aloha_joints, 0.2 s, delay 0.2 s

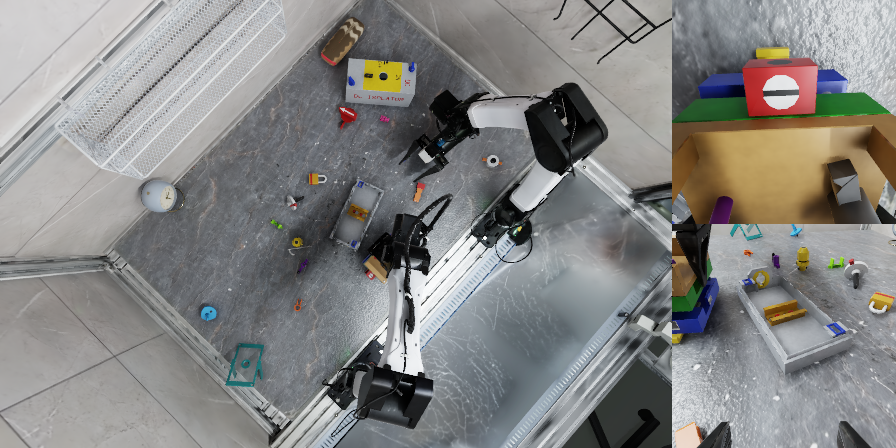R joints -12 111 50 -41 -71 -103, 287 -207 57, 13 94 -32, 99 -14 1, 61. L joints -59 107 77 -61 0 34, 167 15 61, -2 3 -100, -100 6 2, 72. Camera 289 91 928, 5 -5 -100, -73 -68 0
[-1.035, 1.870, 1.338, -1.066, 0.001, 0.587, 0.75, -0.213, 1.932, 0.867, -0.717, -1.233, -1.802, 0.63]

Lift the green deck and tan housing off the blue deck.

[-0.923, 1.605, 1.188, -1.140, -0.003, 0.864, 0.32, -0.213, 1.932, 0.867, -0.717, -1.233, -1.802, 0.63]
